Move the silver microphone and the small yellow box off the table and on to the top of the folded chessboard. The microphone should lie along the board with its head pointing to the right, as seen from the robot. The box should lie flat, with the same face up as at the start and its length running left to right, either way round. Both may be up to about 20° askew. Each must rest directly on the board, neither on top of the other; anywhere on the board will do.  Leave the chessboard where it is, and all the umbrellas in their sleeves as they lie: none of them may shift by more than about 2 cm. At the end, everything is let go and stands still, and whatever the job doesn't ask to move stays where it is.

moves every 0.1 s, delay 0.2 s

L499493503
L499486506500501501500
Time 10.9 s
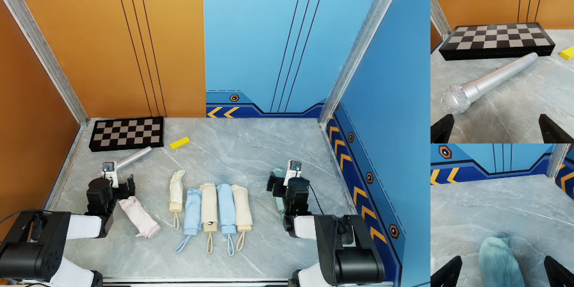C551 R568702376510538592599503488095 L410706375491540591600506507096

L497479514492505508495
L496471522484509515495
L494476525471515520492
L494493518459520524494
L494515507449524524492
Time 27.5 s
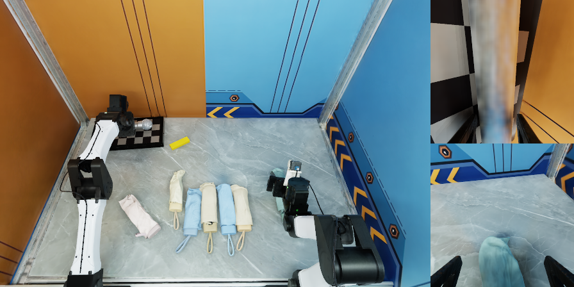C551 R568702376510538592599503488095 L407709442492580560488439579045

L509461478501501499519
L522454475501513506511
L532451478503526512500
L538466483501539521500
L537482486499548526500
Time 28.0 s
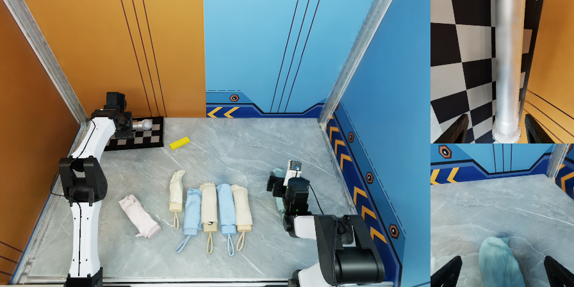C551 R568702376510538592599503488095 L410700432493583556494444582064

L533495490498552530500
L529502490498554532500
L527501491499556533500
L528496493501557533500
L529493495503558532500
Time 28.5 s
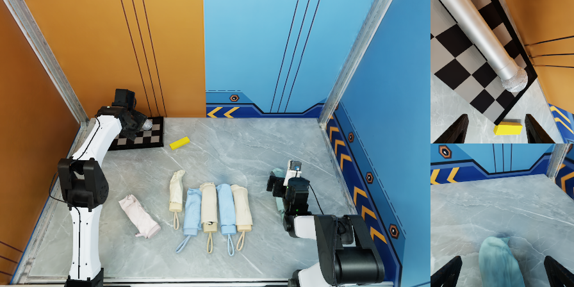C551 R568702376510538592599503488095 L423695426500584554555455570064

L529493496504559532500
L529494497505559531500
L529495498506559530500
L530497498506559530500
L531499499506559529500
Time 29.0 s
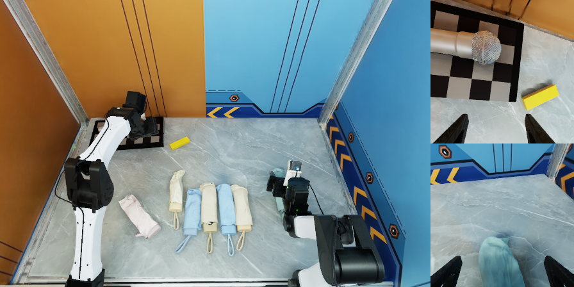C551 R568702376510538592599503488095 L434697422505587549598486513064

L534504499506560528500
L537508500506560527500
L539522500504555524500
L540535500501550522500
L531544501498534515500
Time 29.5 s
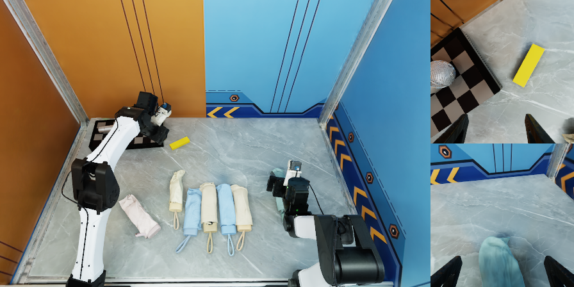C551 R568702376510538592599503488095 L445696418510588547582520446064

L521545502497521509500
L510532503498510504500
L505519506500505501500
L503514507
L502514507
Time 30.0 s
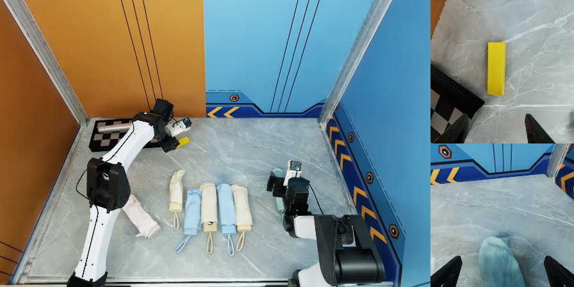C551 R568702376510538592599503488095 L456705416511591540553529420064

L503514507
L503513507
L502512507
L502508506
L502501505
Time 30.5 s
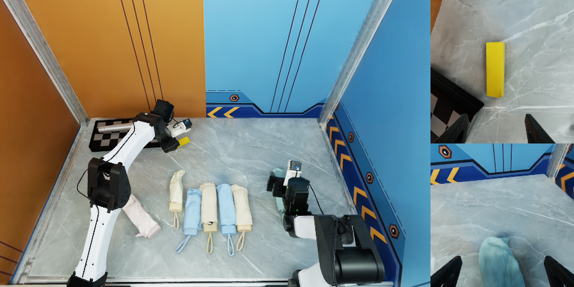C551 R568702376510538592599503488095 L456708417511591539551529419064

L501497504
L500496503
L499497501
L499497501
L499498500
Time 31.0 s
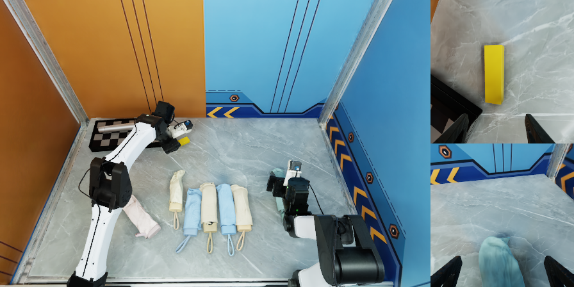C551 R568702376510538592599503488095 L456710418512591540551529419064

hold
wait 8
L500506501
L500511504
L500522510499500501486
L501533515499501502486
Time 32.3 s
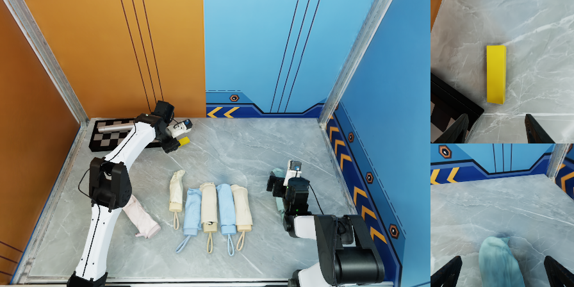C551 R568702376510538592599503488095 L456709418512591540552529419064

L501536515498501502483
L500534509498500502491
L499519504499500501495
L499507503
L500503503
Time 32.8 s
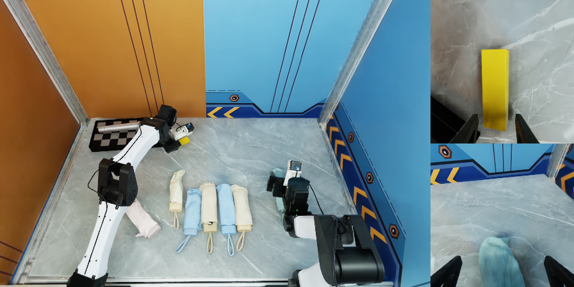C551 R568702376510538592599503488095 L457719422512591539551528419043

L500503503
L500503503
L500503503
L500503502
L500503502
L499504501
L499504500
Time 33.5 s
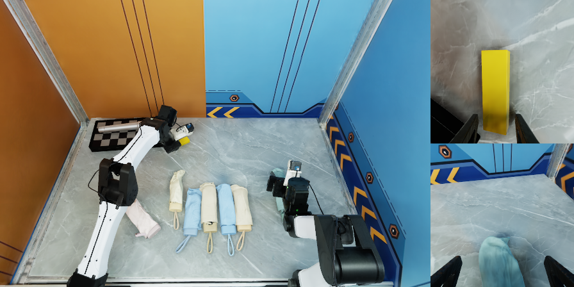C551 R568702376510538592599503488095 L457719423512591540551529419043

L499503500
hold
hold
hold
L499500500500500500460
L500500500500500500460
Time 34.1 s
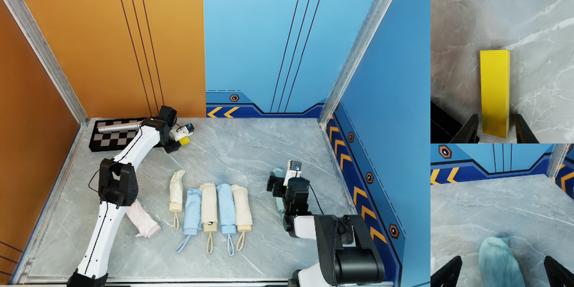C551 R568702376510538592599503488095 L457720423512591539551529419043

L500501499499500500474
L501501498499500500474
L501501498499500500474
L500492498500500500490
L499484498501500500490
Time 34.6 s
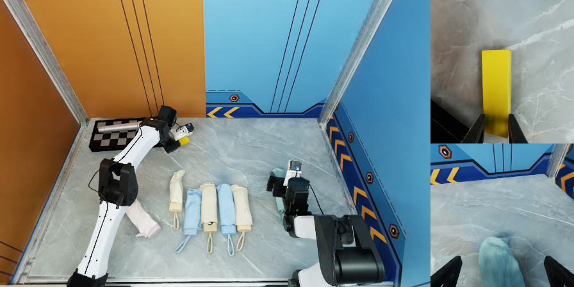C551 R568702376510538592599503488095 L456720424512591540551529419027

L491464498504500498490
L482445499506501497490
L461432499509505497490
L446421503513508496490
L433428504515514496490
L428437509518518497490
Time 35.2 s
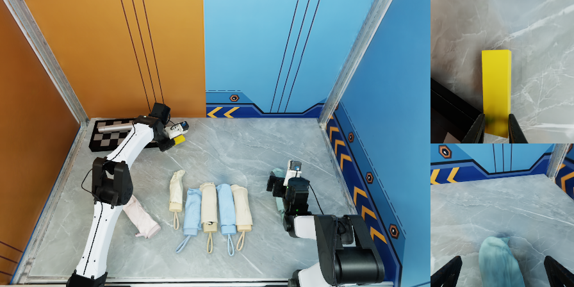C551 R568702376510538592599503488095 L449714422513591539550528418027

L426453509518522498490
L432465505517526499490
L439473503516529500490
L442475503517530500490
L446486503513527500490
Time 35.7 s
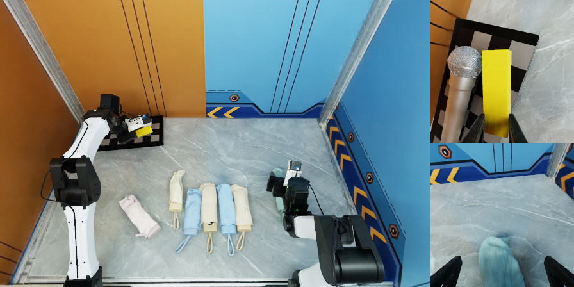C551 R568702376510538592599503488095 L417702424520586547540537416027

L449504503508524501490
L471527498500518501490
L492540492494514500490
L508533489492510499490
L515518496496508499490
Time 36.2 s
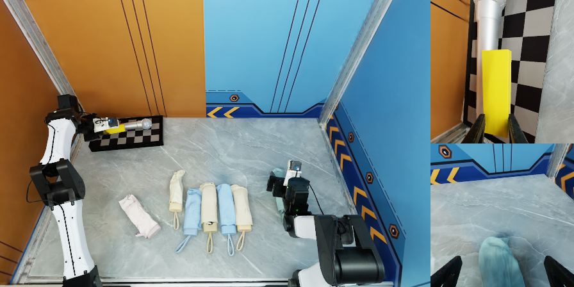C551 R568702376510538592599503488095 L387703426528581552518549415027

L514502499500505499490
L512500498499504498490
L510500498499503498490
L510500497499502498490
L510500497499502498490
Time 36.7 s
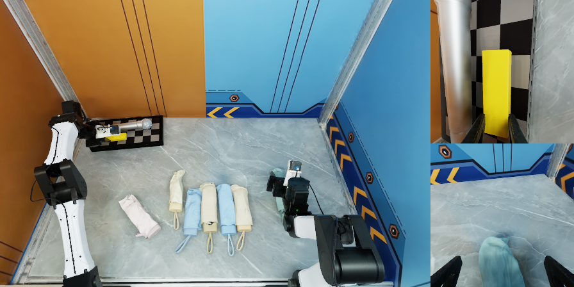C551 R568702376510538592599503488095 L387710425530583547513545412027

L510500497499502498490
L509500496498502498490
L509501496498502498490
L508500496
L505500497
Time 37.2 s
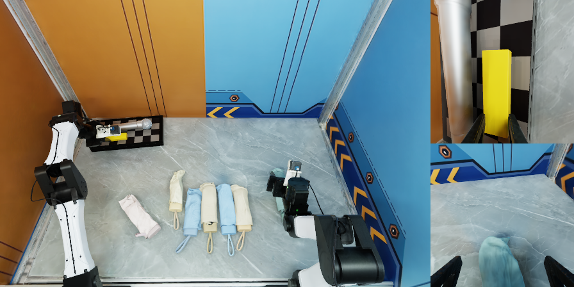C551 R568702376510538592599503488095 L387710426531583547512546412027

L502500497
L501500497
L500500497
L500500497
L500500497
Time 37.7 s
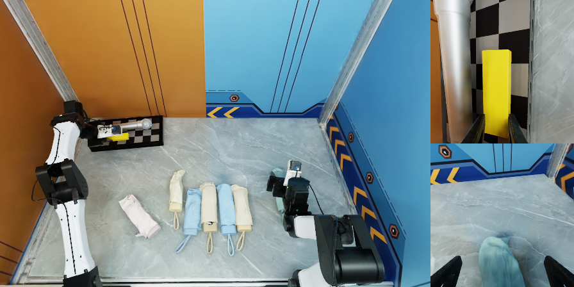C551 R568702376510538592599503488095 L389710426532582547511546412027

L499500498
L499500498
hold
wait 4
L498500501
L498500502
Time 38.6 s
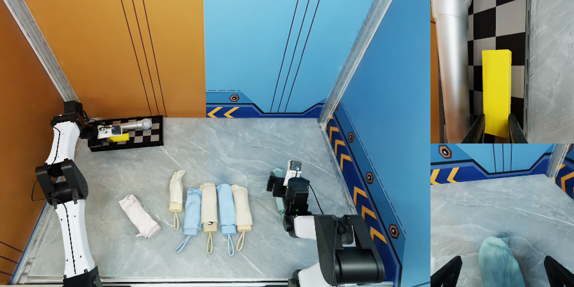C551 R568702376510538592599503488095 L390710425534583545511544411027

L497500502
L498500502501499501516
L498500502501499501516
L498500502501499501514
L498498503
L498498503
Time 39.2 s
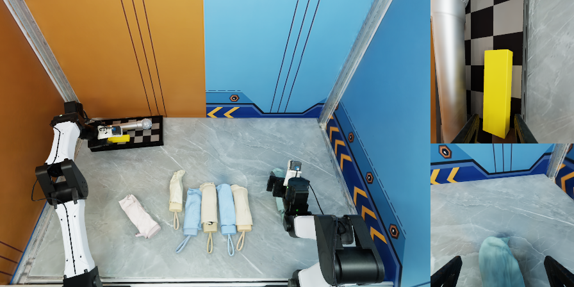C551 R568702376510538592599503488095 L390710424534583544511543411041

L498498503
L496493500
L495488497502499500500
L491477492503500500500
L490466489505500499500
L484449484508500498515
L478432479511500497515
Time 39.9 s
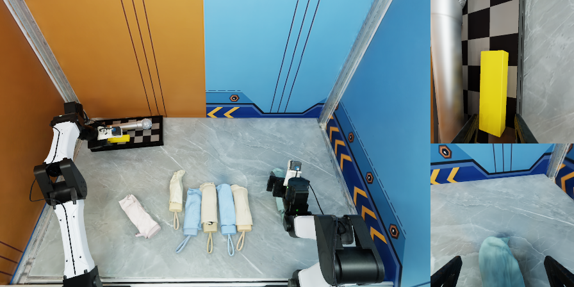C551 R568702376510538592599503488095 L390710423534584544512542410041

L475427477513501497540
L477432475513503496534
L484454477509504497524
L491474481506505497508
L498486490504505498500
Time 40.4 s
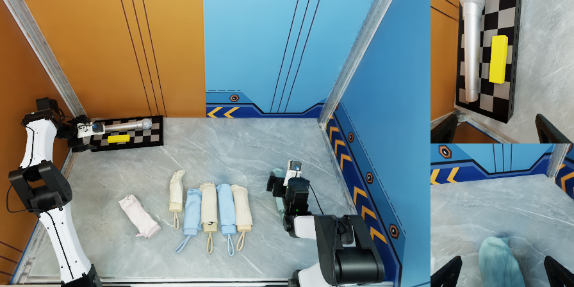C551 R568702376510538592599503488095 L380692412533581549516546413090

L502488496505504498500
L504484502506504498500
L503483503507503498500
L502480505508503499500
L501480505508503499500
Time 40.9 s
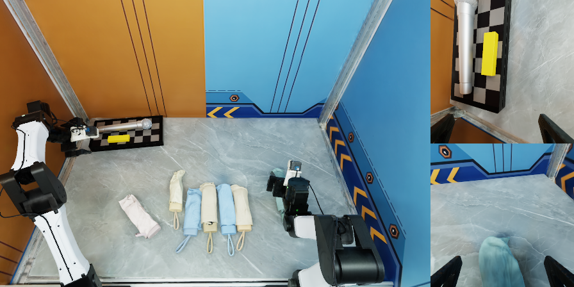C551 R568702376510538592599503488095 L378692407535581547516544412095

L500481505507502500500
L499484504506501500500
L499489504504500501500
L499493503
L499497502
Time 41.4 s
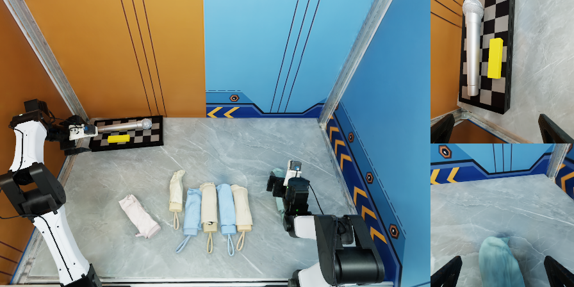C551 R568702376510538592599503488095 L379689407537579549514548413095

hold
hold
hold
hold
hold
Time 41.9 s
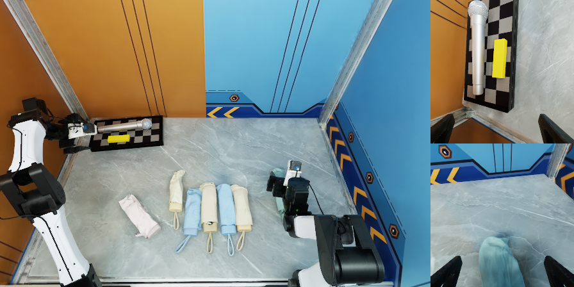C551 R568702376510538592599503488095 L379687408537577552514550415095

L500502500
L500502500
hold
hold
hold
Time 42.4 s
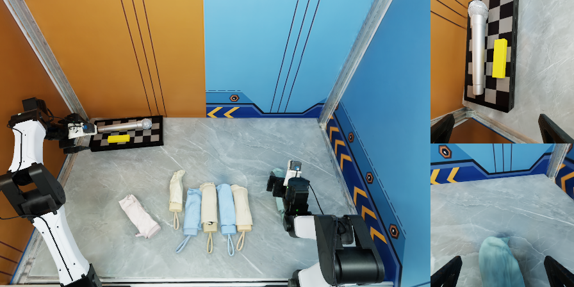C551 R568702376510538592599503488095 L379686408537577552514550415095

hold
L499502500
hold
hold
hold
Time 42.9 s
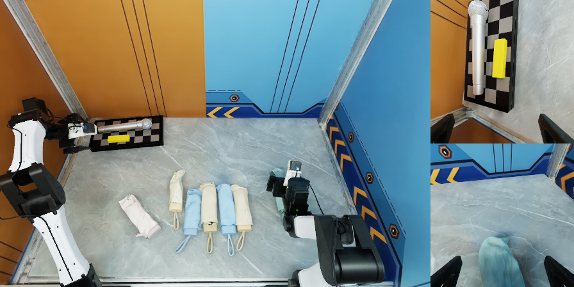C551 R568702376510538592599503488095 L379687408537577552514550415095

done
